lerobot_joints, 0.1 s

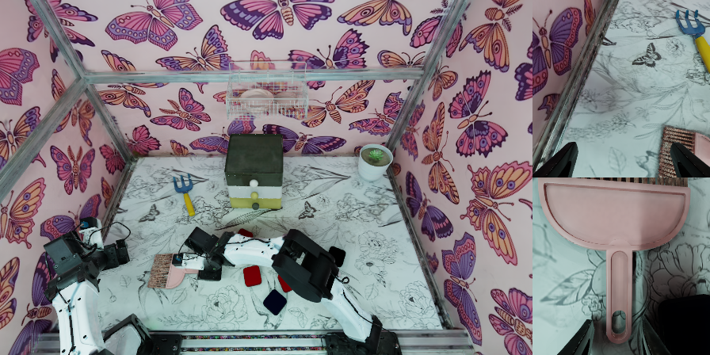R joints 63 129 92 -30 -5 -28, 221 162 17, 9 40 -91, 99 0 10, 43. L joints 38 49 34 -32 15 17, 235 427 150, 68 18 -71, 26 -97 0, 82. Camera -119 -44 907, 64 0 -77, -1 -100 -1
{"right_j1.pos": 63.1, "right_j2.pos": 128.8, "right_j3.pos": 92.4, "right_j4.pos": -29.8, "right_j5.pos": -4.7, "right_j6.pos": -27.7, "right_grip.pos": 46, "left_j1.pos": 37.7, "left_j2.pos": 49.2, "left_j3.pos": 34.0, "left_j4.pos": -32.5, "left_j5.pos": 15.2, "left_j6.pos": 17.0, "left_grip.pos": 89}

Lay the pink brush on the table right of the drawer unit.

{"right_j1.pos": 62.4, "right_j2.pos": 129.7, "right_j3.pos": 91.3, "right_j4.pos": -27.9, "right_j5.pos": -4.8, "right_j6.pos": -27.5, "right_grip.pos": 46, "left_j1.pos": 37.7, "left_j2.pos": 49.2, "left_j3.pos": 34.0, "left_j4.pos": -32.5, "left_j5.pos": 15.2, "left_j6.pos": 17.0, "left_grip.pos": 89}
